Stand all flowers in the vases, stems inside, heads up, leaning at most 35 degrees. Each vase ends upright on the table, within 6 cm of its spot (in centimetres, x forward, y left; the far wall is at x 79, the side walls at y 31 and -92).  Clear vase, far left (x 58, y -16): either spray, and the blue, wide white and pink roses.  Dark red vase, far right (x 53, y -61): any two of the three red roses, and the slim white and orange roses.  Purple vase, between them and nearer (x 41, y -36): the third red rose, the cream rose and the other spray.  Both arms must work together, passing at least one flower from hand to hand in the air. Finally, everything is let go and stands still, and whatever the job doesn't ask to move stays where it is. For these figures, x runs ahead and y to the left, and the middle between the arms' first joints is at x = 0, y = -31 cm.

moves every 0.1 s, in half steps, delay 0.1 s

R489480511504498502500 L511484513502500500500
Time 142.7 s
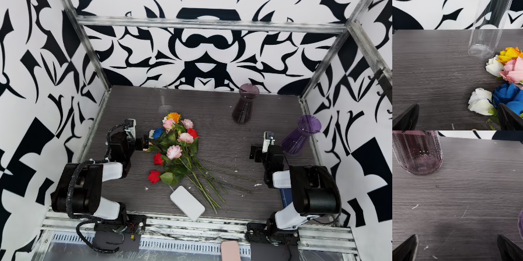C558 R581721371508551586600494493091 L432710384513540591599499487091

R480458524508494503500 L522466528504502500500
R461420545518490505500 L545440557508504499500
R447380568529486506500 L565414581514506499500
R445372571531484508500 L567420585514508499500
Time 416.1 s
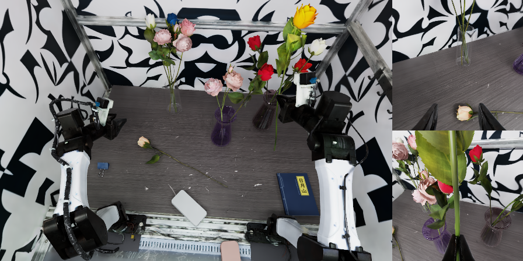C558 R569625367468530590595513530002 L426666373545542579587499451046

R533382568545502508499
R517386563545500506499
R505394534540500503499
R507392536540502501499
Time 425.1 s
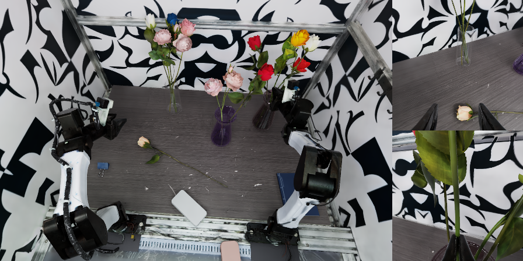C558 R586666412475503597597504524002 L426666373545542579587499451046

hold
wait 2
R498500498498498500540
R498500500498498500540
R498500500498498500531
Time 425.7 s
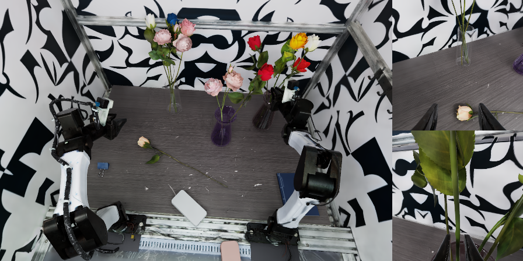C558 R586666412475502597597504524040 L426666373545542579587499451046

R498500500498498500506
hold
hold
hold
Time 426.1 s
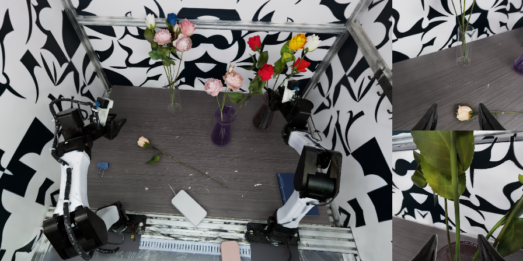C558 R586666412475503597597504524046 L426666373545542579587499451046

hold
R506496475
R512492451
R514488423
R514474405
R511464407506498496500
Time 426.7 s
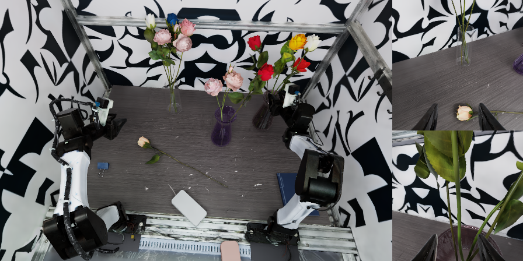C558 R587668403475506597597506524046 L426666373545542579587499451046

R487476413499494492500
R465498416493490491500
R458512429489490491500
R447526442485488489500
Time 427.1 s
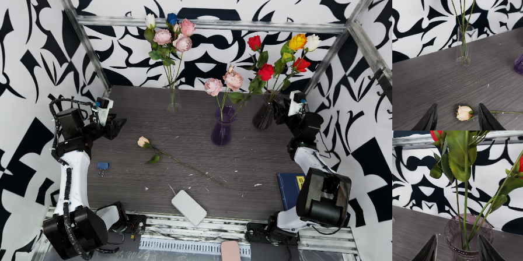C558 R585665390474506596596502526046 L426666373545542579587499451046

R434536453481486487500
R420544454477484486500
R439538461481490487500
R445538460481492487500
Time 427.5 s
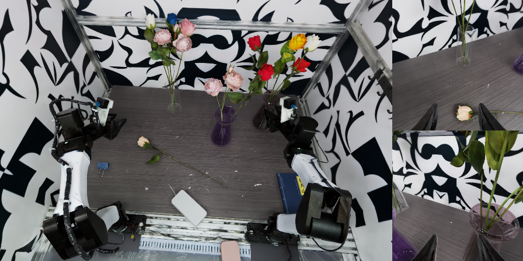C558 R574669384465516592593498535046 L426666373545542579587499451046

R443544460481494485500
R432548455477492486500
R447540462481494487500
R451540462481496485495
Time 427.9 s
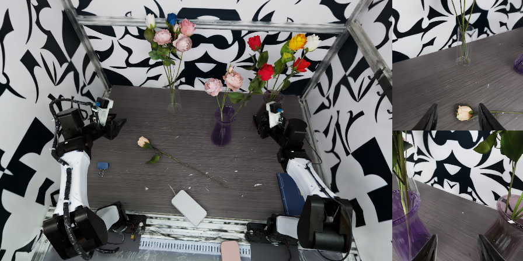C558 R563673379461526588591495542046 L426666373545542579587499451046

R449544462481496485495
R434550455477492484500
R453540462481494487500
R455540461481496485500
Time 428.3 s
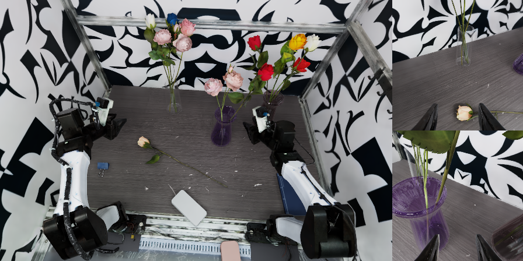C558 R552678374458536583588493548041 L426666373545542579587499451046

R453540462481496485500
R436540455481492483500
R453530464485496485500
R457526467485496485500
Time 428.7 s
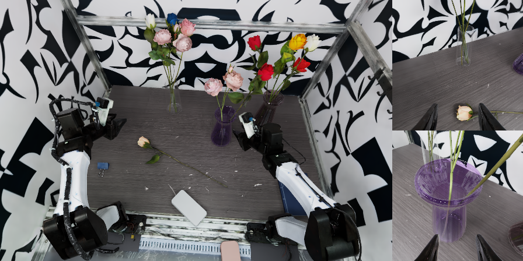C558 R542685368455547576584492554041 L426666373545542579587499451046

R453522470485496485500
R437522467485494485500
R450514476489496487500
R450520482485496487494
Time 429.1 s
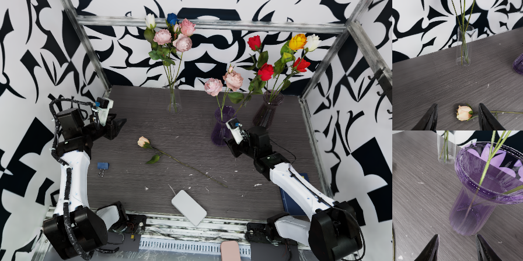C558 R531690362455557569579489561040 L426666373545542579587499451046

R449522484481498485494
R430522483479494486500
R447516486483496489500
R449518486483496487500
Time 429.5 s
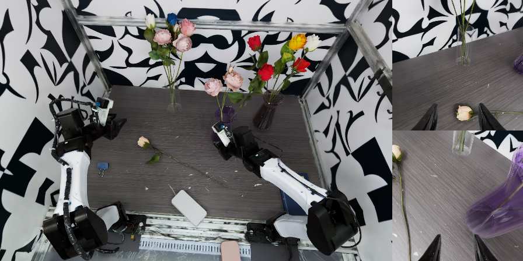C558 R520693359455566560574489567036 L426666373545542579587499451046

R445520486481496485500
R425518486479490484500
R441516487481494485500
R447520486479494486495
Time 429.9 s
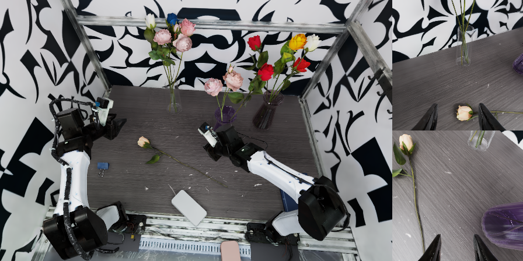C558 R509695358455573552568490572036 L426666373545542579587499451046

R444522482479494484495
R428524482476490482500
R444522480479492484500
R448526478479492484500
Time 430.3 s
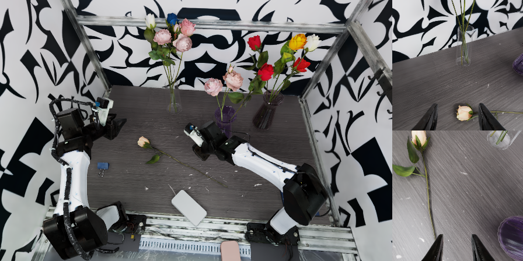C558 R497698356458580543562491578031 L426666373545542579587499451046

R448528478476492482500
R434530477474490480500
R450526478479492484500
R466536477478494482500
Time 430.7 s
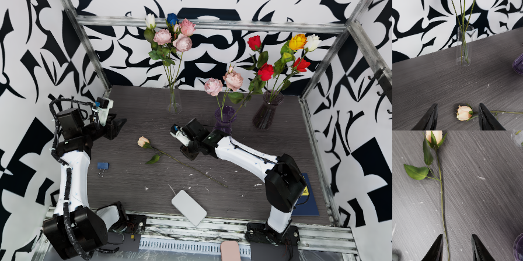C558 R486701356461586533557494582031 L426666373545542579587499451046

R480540479481496483500
R477540484481496485500
R478540482483498485500
R486530481485498489500
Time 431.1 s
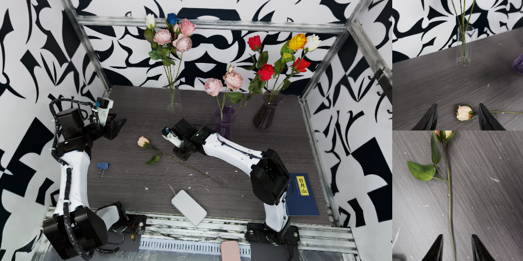C558 R481706355466590527554495584031 L426666373545542579587499451046

R493524485487500491500
R499522488489500493500
R497522490489500493500
R497524490489500493500
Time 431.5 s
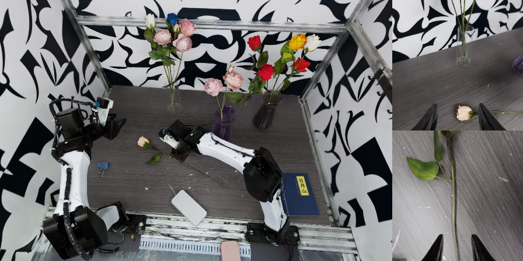C558 R480709355469592524553496584031 L426666373545542579587499451046

R497524490489500493500
R497524488490500495500
R499520488492500495500
R501514486492500497500
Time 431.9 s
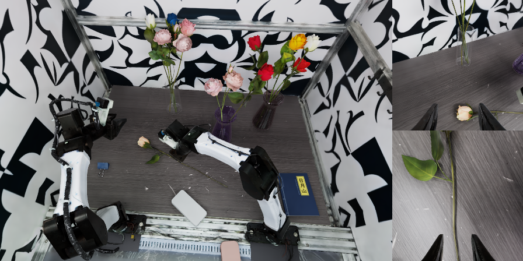C558 R479712355471593523553496585031 L426666373545542579587499451046

R501508488494500496500
R501506488494500496500
R501506488494500496500
R501506488494500498500
R501506488494500496500
R503508488494500496500
R503508488494500496500
R503508488494500496500
R503508488494500496500
R503508488494500496500
R501506488494500498500
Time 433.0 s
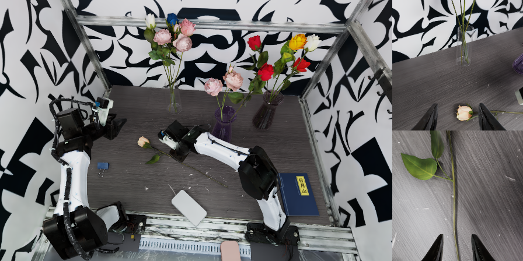C558 R479713354471593521553497585031 L426666373545542579587499451046

R501504492
R500502496
hold
hold
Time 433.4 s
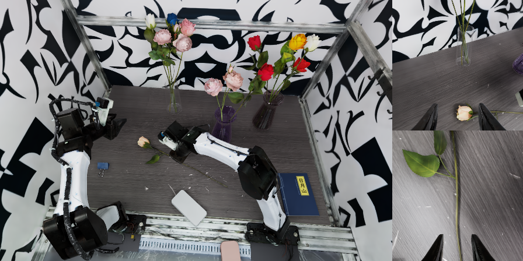C558 R479713353471594520553498585031 L426666373545542579587499451046

hold
R496516498498500496500
R492530499496500494500
R488550501493498493495
R488558501493498493495
R490550503495498492500
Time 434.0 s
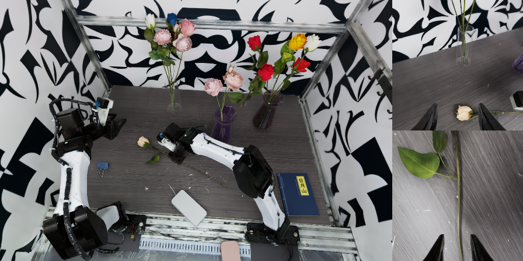C558 R477720354474595517552499585027 L426666373545542579587499451046

R490538503496498494500
R486526505
R490520505
R494520502498498498500
